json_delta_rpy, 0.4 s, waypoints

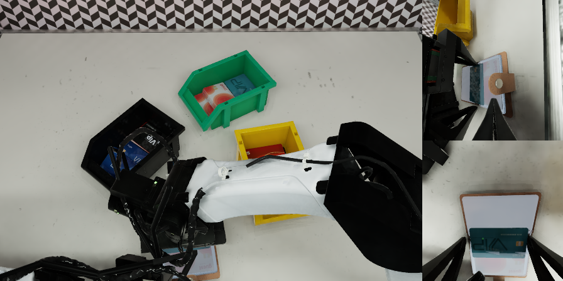R 168 50 18, 25 5 -97, 13 -99 -2, 93. L 99 73 21, 58 -50 -64, -76 -6 -65, 0. Camera -122 -3 715, 58 0 -81, 0 -100 0

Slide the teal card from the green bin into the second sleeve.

{"right": {"position": {"x": 6.0, "y": -2.0, "z": 2.0}, "rotation": {"roll": -1.3, "pitch": -1.6, "yaw": 0.5}, "grip": 1.00}, "left": {"position": {"x": 0.1, "y": 4.0, "z": -3.9}, "rotation": {"roll": 1.6, "pitch": 0.0, "yaw": 0.0}}}
